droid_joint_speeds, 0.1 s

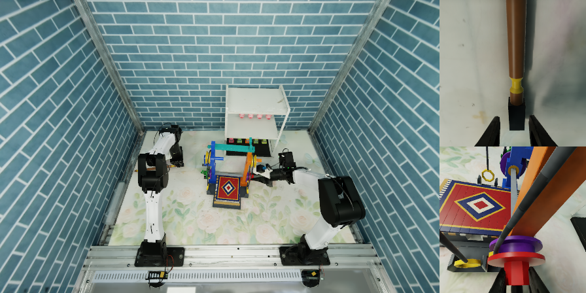R joints 8 99 50 -9 -54 -67, 337 -120 84, 19 85 -49, 97 -9 22, 24. L joints -3 136 116 -71 0 -102, 457 282 31, -1 -1 -100, 99 16 -1, 32. Camera -122 58 892, 63 -1 -78, -1 -100 0

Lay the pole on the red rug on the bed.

[0.00, 0.00, 0.00, 0.00, 0.00, 0.00, 1.00, 0.00, 0.01, -0.09, 0.10, 0.00, 0.00, 0.64]
